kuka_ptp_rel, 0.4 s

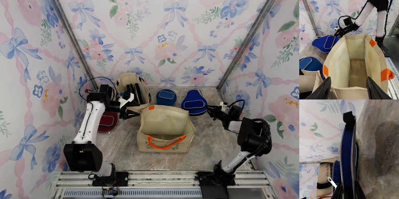R joints -23 103 44 34 -56 63, 429 -338 128, 79 56 -25, -15 -22 -96, 19. L joints 0 87 87 -77 72 75, 277 143 331, 5 -96 -29, -100 -5 1, 59. Camera -112 80 900, 63 0 -78, 0 -100 0

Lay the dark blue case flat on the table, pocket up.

R: PTP_REL {A1 -1.13, A2 10.46, A3 -2.60, A4 12.64, A5 -0.45, A6 3.04}
R: GRIP(0.0)
L: PTP_REL {A1 0.00, A2 0.00, A3 0.00, A4 0.00, A5 -0.08, A6 -0.02}
L: GRIP(60.3)
